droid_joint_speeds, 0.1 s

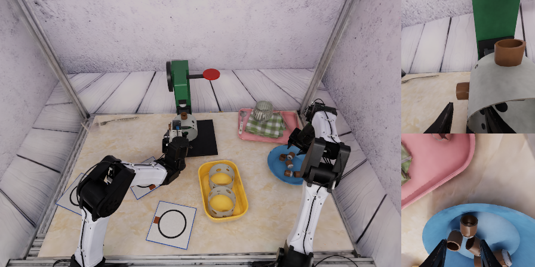R joints -20 138 125 -75 -12 18, 458 -454 62, 11 15 -98, -63 -75 -18, 39. L joints -39 122 70 35 -46 -3, 499 66 150, 98 15 -15, 12 -98 -17, 37. Camera -133 -49 875, 65 0 -76, -2 -100 -2

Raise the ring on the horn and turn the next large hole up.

[0.00, 0.01, 0.03, -0.02, 0.00, -0.01, 0.55, 0.00, 0.00, 0.00, 0.00, 0.00, 0.00, 0.58]
